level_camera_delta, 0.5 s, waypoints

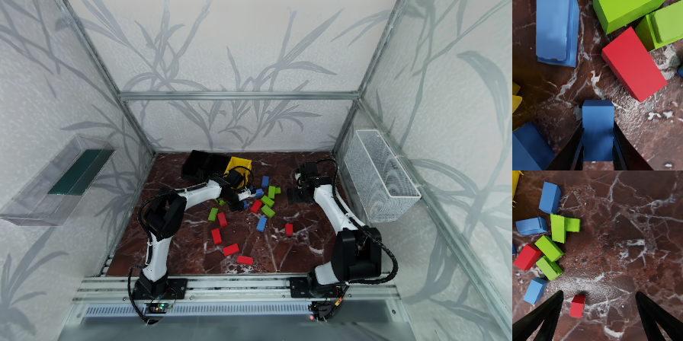R 200 750 454, -4 94 35, 99 0 12, 90. L -80 863 476, 30 95 12, 40 -1 -92, 31. Camera 881, 0 77 63, 100 0 0

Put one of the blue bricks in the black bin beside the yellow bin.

R500499501500499501500 L490450510508504497478
